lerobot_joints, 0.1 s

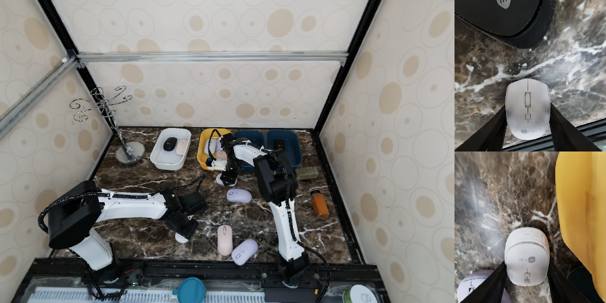R joints 26 126 94 -50 -8 -48, 393 -83 24, 6 20 -98, 97 -26 0, 58. L joints -59 95 50 -41 -3 -31, 151 77 21, 8 -3 -100, -45 -89 -1, 58. Camera -167 -97 858, 66 2 -75, 2 -100 0
{"right_j1.pos": 25.9, "right_j2.pos": 126.4, "right_j3.pos": 94.4, "right_j4.pos": -49.8, "right_j5.pos": -8.4, "right_j6.pos": -48.1, "right_grip.pos": 62, "left_j1.pos": -58.9, "left_j2.pos": 95.1, "left_j3.pos": 49.6, "left_j4.pos": -41.0, "left_j5.pos": -2.7, "left_j6.pos": -31.1, "left_grip.pos": 63}

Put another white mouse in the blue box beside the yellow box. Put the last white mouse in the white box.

{"right_j1.pos": 25.7, "right_j2.pos": 122.7, "right_j3.pos": 107.4, "right_j4.pos": -66.6, "right_j5.pos": -8.5, "right_j6.pos": -47.5, "right_grip.pos": 48, "left_j1.pos": -53.6, "left_j2.pos": 90.5, "left_j3.pos": 58.7, "left_j4.pos": -53.7, "left_j5.pos": -3.4, "left_j6.pos": -27.3, "left_grip.pos": 49}
